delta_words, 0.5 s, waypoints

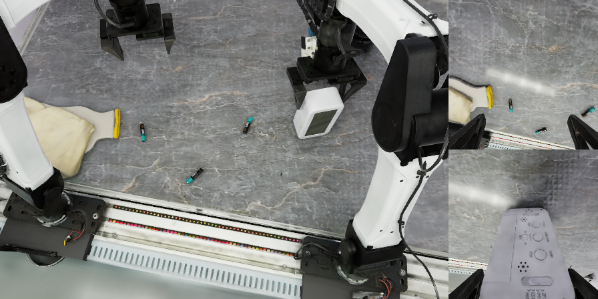R 193 596 371, 4 96 -27, 99 0 16, 90. L -170 566 473, 0 100 -1, 99 0 16, 91. Camera 710, 0 92 40, 100 1 0

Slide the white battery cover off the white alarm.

R right 4 up 3 near 15 tipnear 4 tipright 1 open 1 L right 0
